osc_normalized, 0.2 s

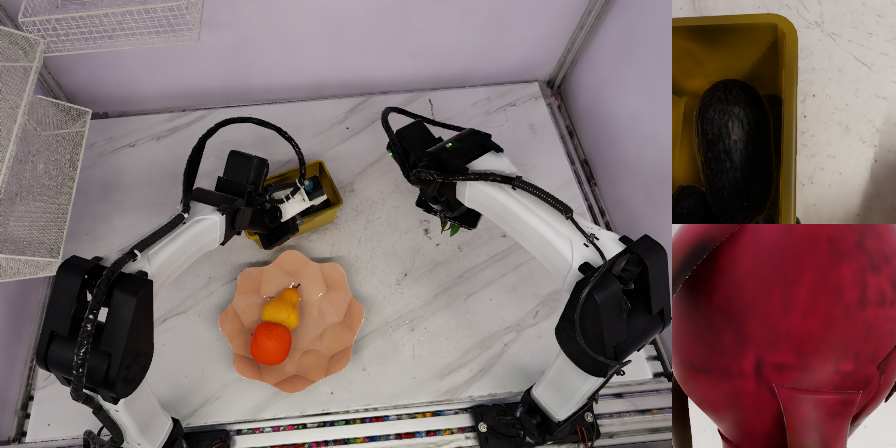R 342 -216 161, 28 -40 -87, -59 -79 17, 37. L 383 73 81, 27 -51 -81, -94 -31 -12, 3. Camera -40 24 869, 46 -3 -89, -8 -100 -1

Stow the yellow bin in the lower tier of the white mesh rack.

[0.000, 0.000, 0.000, 0.000, 0.000, 0.000, 0.42, 0.001, -0.003, 0.000, 0.000, 0.000, 0.000, 1.00]
